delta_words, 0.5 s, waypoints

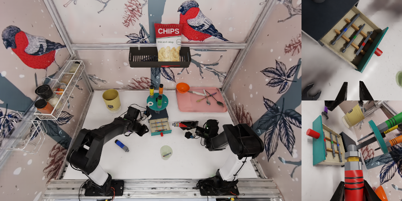R 204 796 470, -82 20 53, 14 -83 53, 26. L -31 811 442, 55 80 24, 68 -25 -69, 16. Camera 885, 0 76 65, 100 0 0

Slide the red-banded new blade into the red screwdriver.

R right 1 down 2 tipaway 0 close 26 L right 49 up 5 away 19 tipaway 14 cw 27 tipright 2 close 1
